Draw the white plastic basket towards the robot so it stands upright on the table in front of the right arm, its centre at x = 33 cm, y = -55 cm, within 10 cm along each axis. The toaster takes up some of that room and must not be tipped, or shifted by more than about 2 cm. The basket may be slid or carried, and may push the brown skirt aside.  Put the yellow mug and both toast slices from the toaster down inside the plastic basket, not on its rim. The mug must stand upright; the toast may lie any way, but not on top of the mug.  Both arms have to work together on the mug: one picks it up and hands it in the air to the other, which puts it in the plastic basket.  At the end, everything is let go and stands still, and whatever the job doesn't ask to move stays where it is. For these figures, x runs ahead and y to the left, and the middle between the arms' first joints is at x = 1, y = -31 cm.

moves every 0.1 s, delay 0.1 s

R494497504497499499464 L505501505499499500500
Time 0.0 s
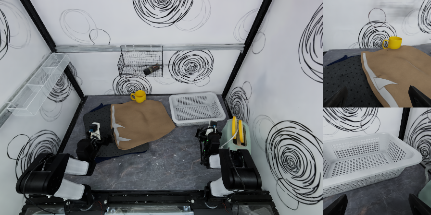C550 R570697374517524596598504481090 L417690366514513598599497486090

R488494508495499498464 L511502511499498500500
R477486516491498497481 L524504525497495500500
R468479522488497495500 L533504538496491500500
R462480525482497494500 L540504549495487500500
R459487525476498492500 L540507554493483501500
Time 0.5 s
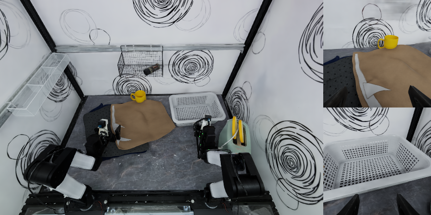C550 R559688382511530595599501488055 L430691376514516598599498487090

R458498523471498491500 L539512556491480501500
R457507522468498490500 L538517555490479501500
R458519519466499489500 L538520554489479502500
R458523518467499489500 L537523552488480502500
R458524517468499489500 L533524556488482503500
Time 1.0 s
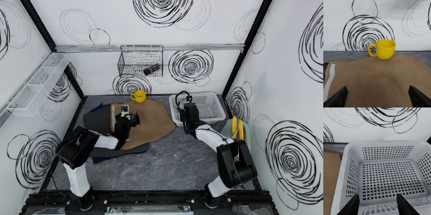C550 R536683397507554584599489499055 L453693401497523597600497504090

R459523517470499489500 L528526558488483503500
R465521513473499490500 L512529560490487504500
R471520508476499491500 L500531558491490504500
R482517500480500492500 L492529544492494504500
R490514496484501493500 L486523535494495503500
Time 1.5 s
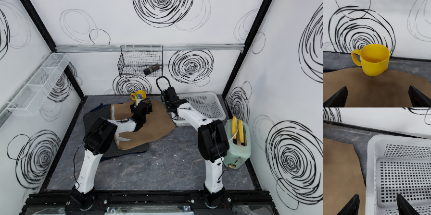C550 R518687408508574567598481509055 L463699426485529594599499516090

R498512492488502494500 L489516518496497502500
R502509491492502496500 L496509509497499501500
R504507492495502497500 L501507503
R503505495497502498500 L501505502
R502504497498502498500 L502505502
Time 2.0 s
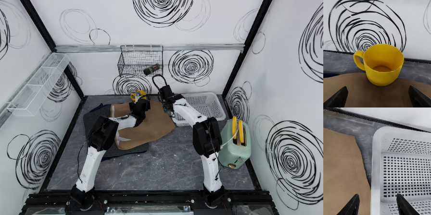C550 R517689407510579560597479511055 L459702430481532593598501520090

R502503498 L502505502
R501502498 L502505502
R500501500 L501504501
R500500500 L501502500
hold
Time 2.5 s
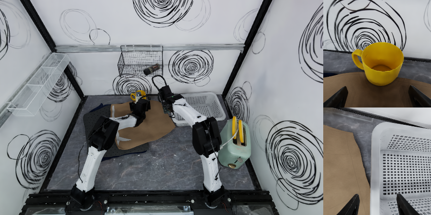C550 R517690406512580559597478510055 L459703430481533592598502519090

hold
hold
hold
R500506505 L501499509
R501512510 L503499518
R502520515 L502500525
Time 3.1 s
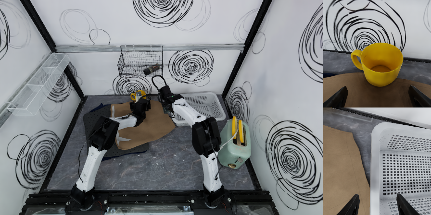C550 R517691407513580558597477510055 L461702433482532593598501519090

R502523518 L499504526
R502522520 L493508526
R504519522 L490510526497500502500
R504514521503499502500 L491511522497501502500
R503510518503499502500 L493510518497501503500
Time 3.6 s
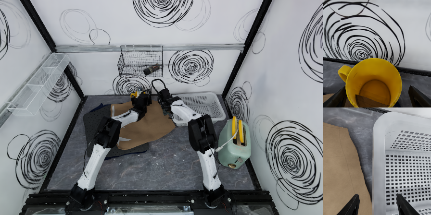C550 R518702412515581557597476509055 L460702444482531593598498520090

R500505513503498502500 L496508510497501503500
R498500509502498502500 L498505504497501503500
R498498507502498502500 L499504500498501503500
R499498506 L498502500
R499500504
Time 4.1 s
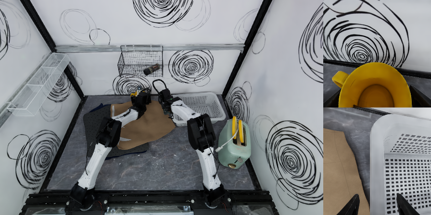C550 R518703414514580559597477508055 L460704447482533593598500519090

R499500504 L498501501
R500501503
R500501502 L498501500
L498501500
hold
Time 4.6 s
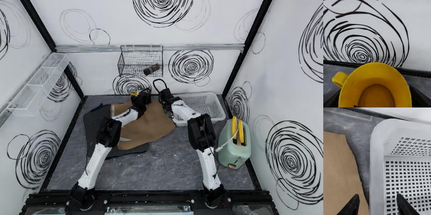C550 R518702415513579560597478509055 L459704447482533593598501519090

hold
R500502499
hold
hold
R500501499499500499460 L500501500500500499460
R500501499499500499460 L500501500500500499460
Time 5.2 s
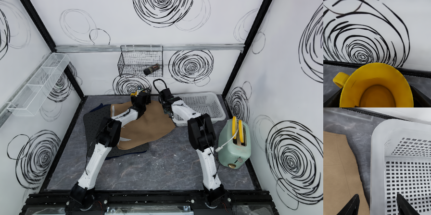C550 R518703415512579559597478509036 L459704447482533593598502519079

R500501499499500499464 L500501500500500499460
R500500499500500500481 L500501500500500500460
R501500499500500500482 L500501500500500500460
R501500499500500500482
R502500496500498500490 L500498502502503500490
R504500492500496500490 L500494504504506500490
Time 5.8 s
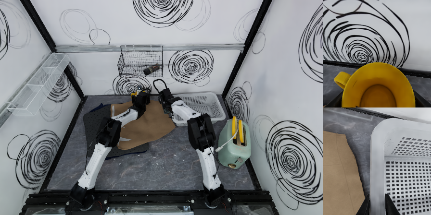C550 R518703415512580559597478509019 L459704447482532593598501518079

R508500485500492500490 L499486508509512500490
R512500479499489500490 L498479511512518501490
R518500471498485500490 L498465512516522501490
R521500466498482500490 L498451511519524501490
R525500459498478499490 L501435507523523500490
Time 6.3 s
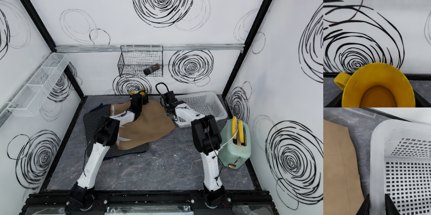C550 R522703409505579562595478521019 L456703451500521598600499501079

R527499457498475499490 L506420503526521499490
R528499455498472500490 L511412494526518497490
R527499455499470500490 L514405486527516496490
R526498454499469500490 L513411473522512496490
R523498454500467500490 L512419465518509497490
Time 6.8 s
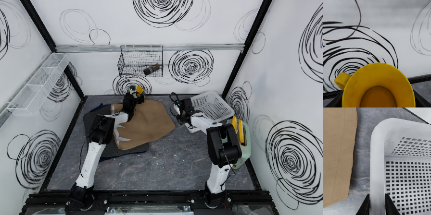C550 R538703392487580559584477549019 L455695448519506598598499481079

R519498454500466501490 L519427451512509498490
R516497453500464501490 L527430442508510499490
R512497451500463501490 L547436439505515501490
R508497448500463502490 L562439441503518501490
R501497443500463502490 L571448446501519502490
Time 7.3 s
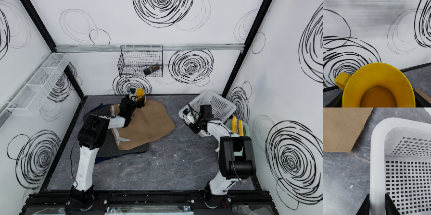C550 R549703379470580552565477573019 L465684430530507595595500470079

R495497440500464503490 L572463448497519504490
R490496436500467503490 L570473449494519506490
R486496435500471503490 L568479450493519507490
R483496435500476503490 L566479449492518507490
R483495438500480504490 L566475449493518506490
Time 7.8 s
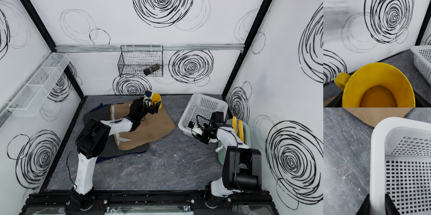C550 R550703359455581538536478590019 L493682411552520583585501447079

R486495446500485504490 L566468451494518505490
R488495453500489504490 L564462453495518503490
R489495463500492504490 L551460462497514502490
R490495470500494504490 L539463469498511501490
R491495480500495505490 L524468479499508500490
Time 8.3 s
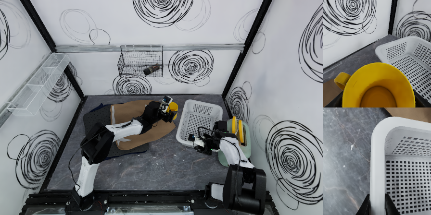C550 R549702344452581532525478594019 L517680394566533568572500430079

R492496487501497505490 L516472485500505500490
R492496491501497505490 L509473491501503499490
R492496492501498505490 L506471495503502498490
R492496492501498505490 L504470497503502497490
R492496492501498505490 L505469498504501496490
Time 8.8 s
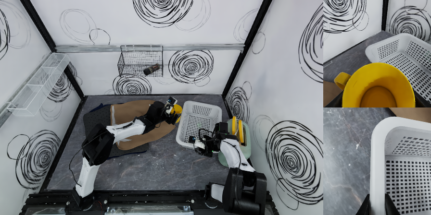C550 R548702342451581531524478595019 L520681392566538564570500428079

R493496494501498504490 L505468498504501496490
R494496497501499503490 L505467498505501495490
R496497499 L504470498505501496490
R496498499 L504473497504502496490
R498498500 L504476497504501496490
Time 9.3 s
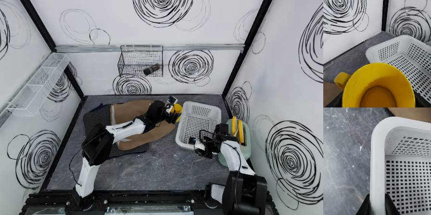C550 R548702340449580531524479595019 L520678392567537565570500428079

R498499500 L504480497503501496490
L503489497502501497490
hold
L498506503
L496508503
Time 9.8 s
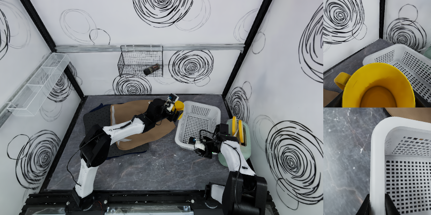C550 R547701340447579531524479595019 L522671391570532564568500427079

L497509503
L498509502
L498509501
L499509501
R502501501 L499509500
R502501501 L499509500
L499509501
L499507501
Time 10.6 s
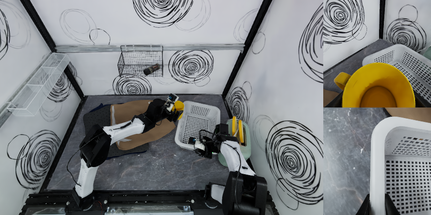C550 R547701340447579531524479595019 L522672390570532564568500427079

L500505501
L500505501
L500505500
R502499501500500500526 L500505500
R502498500500500500526 L500505500
R503491499500500500521 L500505500
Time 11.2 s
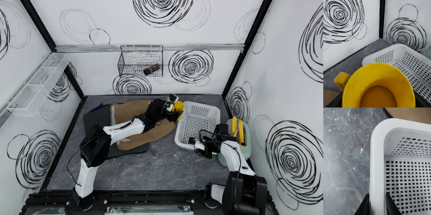C550 R547701340447579531524479595044 L522672390570532564568500427079

R503483498 L500504500
R505467499 L500504501
R507454499499501500500 L500503501
R505449513497504502500 L500502500
R501451524494508503500
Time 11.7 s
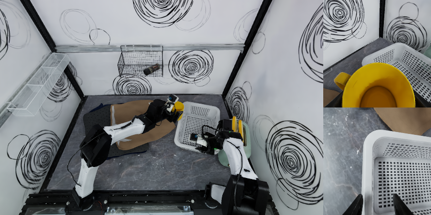C550 R549688344448578535524474593044 L522673390569533564568500427079

R496459540491512505500
R494466549488515507500
R494469556488518507500
R497469559488520506500
R495469559488521506500
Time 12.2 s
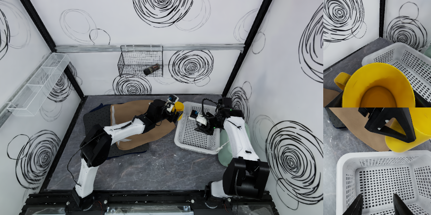C550 R546672366448577538538481591044 L522673390569533564568500427079

R493470559488521505500
R485476555488522505500
R478482551488522505500
R468492542488521505500
R463499537488520505500
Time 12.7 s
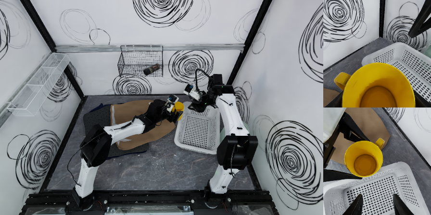C550 R537659390450576543556490582044 L522673390569533564568500427079

R470513528490517503500
R479523523492514502500
R491530518494511500500
R496531518497508500500
R497531516498506499500
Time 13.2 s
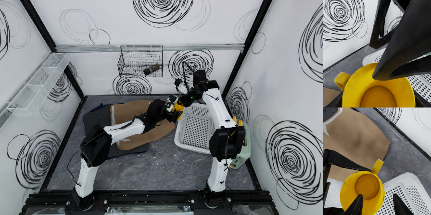C550 R527664396453578542566499575044 L521673391569533565569500428079

R495529515499504499500
R497519513500503499500
R500513511501503499500
R502509509501503499500
R503509507
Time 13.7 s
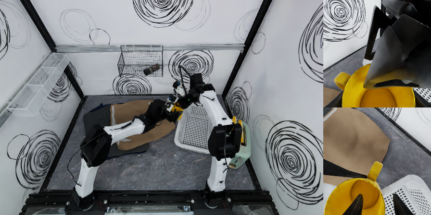C550 R525670399453578542567500574044 L521673391568533565569500428079

R502507506
R502506506
R502506504
R501506503
R501505502
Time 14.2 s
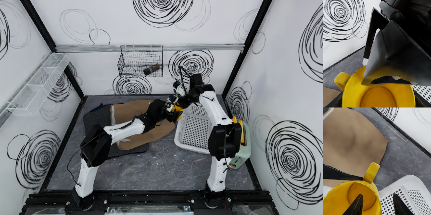C550 R525671400455578544568499573044 L521673391569533565569500427079

R500504501
hold
hold
hold
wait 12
R500499499500500500460
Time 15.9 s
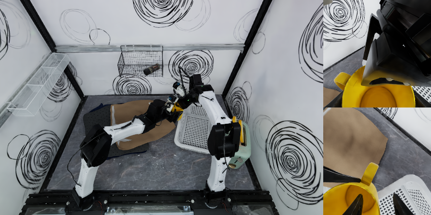C550 R525672400455578543569499573044 L522673391569533565568500427079

R500499499500500500460
R500499499500500500477
R502498502501500500490
R502498502501500500490
R502498502501500500490
R502498501
R501498501
R501498501
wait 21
L499500500499500500514
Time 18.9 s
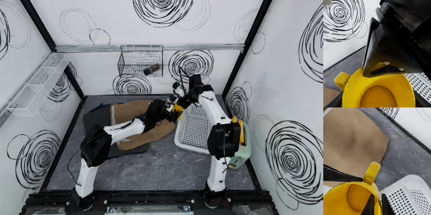C550 R525672400455579542568500573010 L521673391569533565568500427079

L498500499499500500512
R502499503 L493500494499500500511
R505502503 L489500489
R514504509 L476500478
R523508514497501500491 L466497470
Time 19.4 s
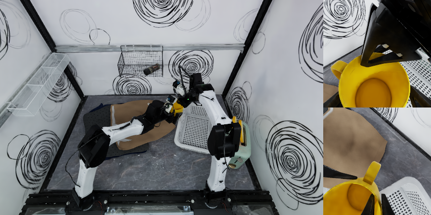C550 R526669402454576546568496573010 L518674387568535564569498428090

R541512511495500500491 L452495465503499500500
R553519502493500500491 L443491466504497499500
R565521491491499500492 L436490473505494499500
R570519486492498500492 L432492479505491499500
R564527485493496501492 L430496483504489500500
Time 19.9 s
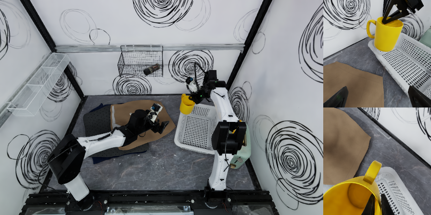C550 R550668407458576549571494570009 L495672372565534567572498431090

R557537484493495502492 L428500484503487501500
R533555485492494502492 L428502485502487502500
R513571486491494503492 L428503485502486502500
R497577489491495504492 L438505487501488503500
R491569494495496504492 L447510488499490504500
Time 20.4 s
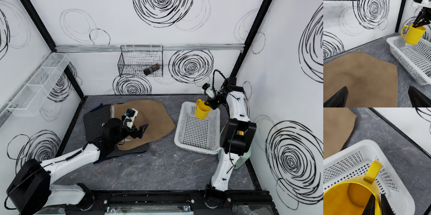C550 R568683403458578545570497571008 L466668363554529579583497444090

R493555499498497503492 L464515492497493505500
R494546500498498503492 L476518494496496506500
R494539499498499503492 L488520497496498506500
R493536496496499503492 L494519499496499506500
R493530493495499503492 L496517500497500506500
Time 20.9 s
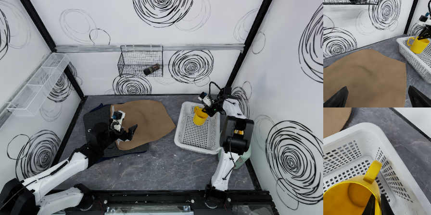C550 R568696405457577547569494572008 L456668361549528583587498450090

R493524492494499503492 L497515500497500505500
R492521491494499503492 L497514500497500505500
R492521489493499504492 L497514500498500505500
R492522488492499504492 L498513501498500505500
R491522487492499504493 L498510501498500504500
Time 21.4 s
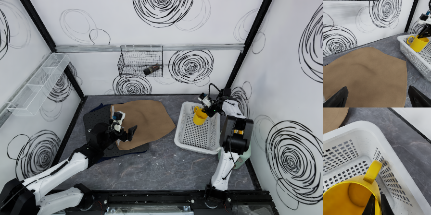C550 R568697406457577548569493572008 L456670361548531582587498450090

R492520488493499503493 L499506501
R494513491494499503493 L500503501
R496507494496500502493
R497507494496500501493
R497507495496500501493 L501498501
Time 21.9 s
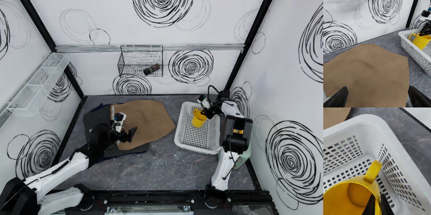C550 R567700404455577545569497573008 L455672361547534581586500450090

R498507495496500501493 L501497501
R498507495497500501493 L501497500
R499506496 L501497500
R499506497 L501497500
R499506497 L501497501
R499506497 L500497501
R499506497 L500497501
R499506497 L501497500
R499506497 L501497500
R499506497 L501497501
R499506497 L500497501
R500506497 L500497501
R500506497
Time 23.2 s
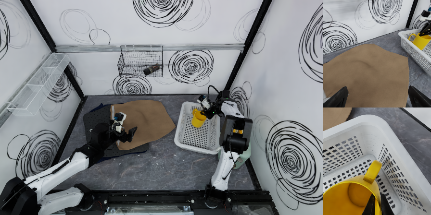C550 R566700404455577545568497573008 L455672361547533582586500450090

R499506497
R499506497
R499506497
R500501498499500500525
R500497500500500500525
R501490500500500500519
R506478504504501499500
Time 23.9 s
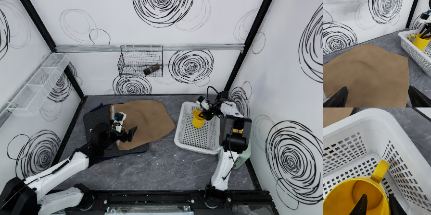C550 R565704402453578540568503574032 L456672361547533582586500450090

R510460505506501498500
R512444506507501498500
R514430499509506495500
R514423489509512493500
R515425472509521490500
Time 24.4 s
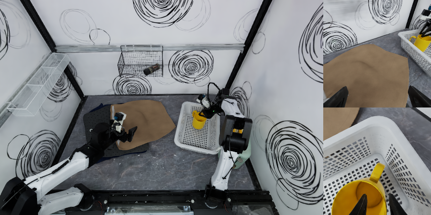C550 R564695399453579539569505572032 L456672361547533582586500450090

R517426463509528486500
R519432460509533484500
R520436465510536483500
R522441467510538483500
R526444466510540483500
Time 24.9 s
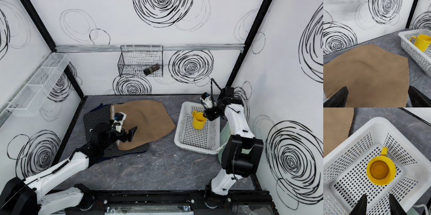C550 R565676381480584550587493548032 L456672361547533582586500450090

R533446464510541483500
R537449462509541483500
R546455461509541483500
R552460461509541483500
R557466464509539484500
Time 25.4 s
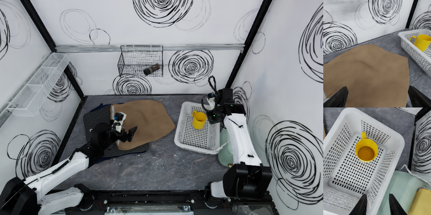C550 R573665366516584552596476510032 L456672361547533582586500450090

R559468467510537484500
R550471475510530486500
R543471480511525487500
R530471488511517490500
R522471493512512492500
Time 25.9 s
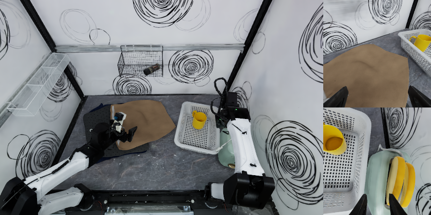C550 R586664358539582543592465484032 L456672361547533582586500450090

R517472496512509493500
R515472498512507493500
R514472498512507493500
R514471499512506494500
R512474500511505495500
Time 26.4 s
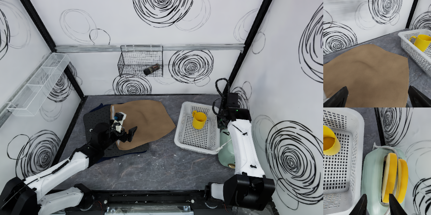C550 R588662356543579543590462479032 L456672361547533582586500450090

R509481503508504496500
R504489505505502498500
R502494505503501499500
R500496504
R499498503
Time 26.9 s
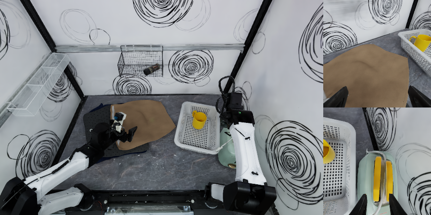C550 R591657356548574547588461473032 L456672361547533582586500450090

hold
R499502501
R499503500
R499503500
R499503500
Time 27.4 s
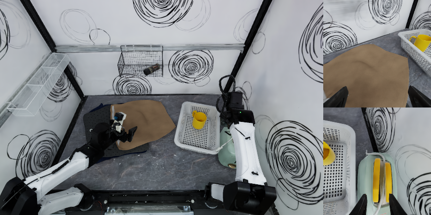C550 R591656357548574548588461472032 L456672361547533582586500450090

R500502499
hold
hold
R499502499
R499502499
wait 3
R502508502499501500500
R505514505499504500500
R508520508499504500500
R511523511500505500500
R514522511501504499500
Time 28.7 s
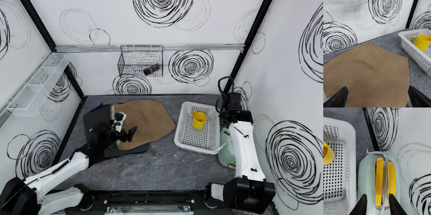C550 R592662358548576545588461472032 L456672361547533582586500450090

R516519511502503499500
R514515511503502499500
R511512511
R506507509
R503504507
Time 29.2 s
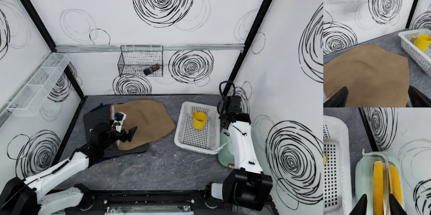C550 R596668360550575544586462467032 L456672361547533582587500450090

R502502505
R501503504
R501503503
R501504502
R501504501
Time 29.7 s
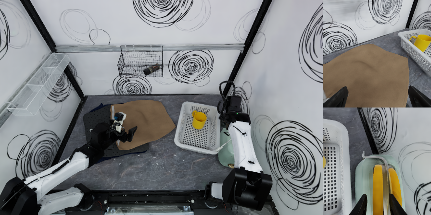C550 R597668362550574545586462467032 L456672361547533582586500450090

R500502501
hold
hold
hold
hold
R500499500500500500468
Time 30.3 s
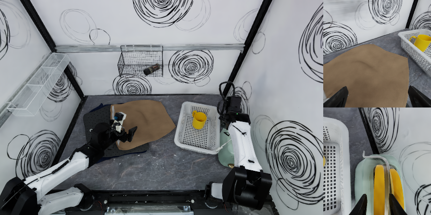C550 R597669362550574545587461468032 L456672361547533582587500450090

R500499500500500500468
R500499500500500500487
R499499500500500500495
R499499500500500500495
R499499500500500500495
R498494501
R496489502
R492475504
